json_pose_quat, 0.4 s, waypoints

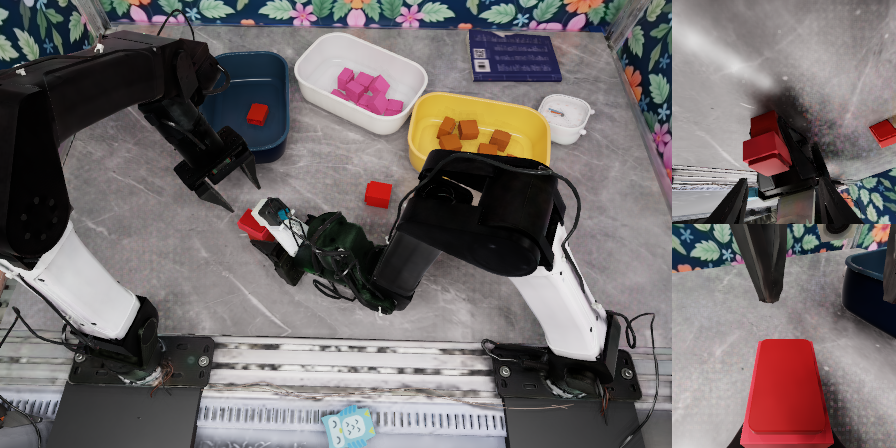R 207 152 18, 45 83 -32, 88 -47 0, 31. L 241 180 96, -18 -40 -90, 67 -72 19, 52. Camera -133 20 693, 48 2 -88, 3 -100 0
{"right": {"position": [0.207, 0.152, 0.018], "rotation": [0.299, -0.698, -0.417, -0.500], "gripper": 0.031}, "left": {"position": [0.241, 0.180, 0.096], "rotation": [0.161, 0.914, 0.337, -0.156], "gripper": 0.052}}

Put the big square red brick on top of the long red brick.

{"right": {"gripper": 0.025}, "left": {"position": [0.253, 0.151, 0.108], "rotation": [0.243, 0.952, 0.155, -0.105]}}
